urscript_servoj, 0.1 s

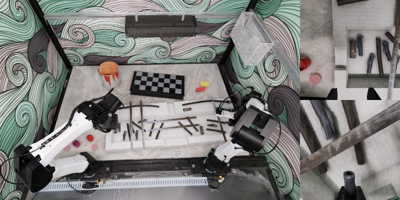R joints -39 90 55 -53 -4 -101, 213 -458 61, 8 4 -100, 89 -46 5, 12. L joints -38 65 55 -69 -11 -40, 183 198 156, 28 1 -96, 5 -100 0, 36. Camera -180 21 918, 55 -3 -83, -4 -100 1
servoj([-0.6764, 1.5693, 0.9571, -0.9283, -0.0767, -1.7662]) # right
rq_move(223) # right
servoj([-0.6641, 1.1286, 0.9683, -1.2006, -0.1879, -0.7037]) # left
rq_move(157) # left

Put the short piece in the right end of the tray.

servoj([-0.6766, 1.6090, 0.9022, -0.8594, -0.0797, -1.7733]) # right
rq_move(255) # right
